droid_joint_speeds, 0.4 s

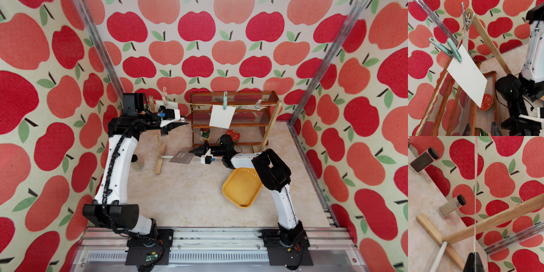R joints 36 129 77 55 -61 -55, 353 129 174, -11 99 3, 53 3 84, 1. L joints -2 86 105 -55 67 68, 323 141 434, 29 -93 -22, -82 -13 -55, 15. Camera -122 69 882, 64 0 -77, 0 -100 1

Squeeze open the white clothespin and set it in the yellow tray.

[0.23, -0.12, 0.03, -0.76, 0.30, -0.80, 1.00, 0.18, 0.14, -0.06, -0.54, 0.18, 0.72, 0.90]
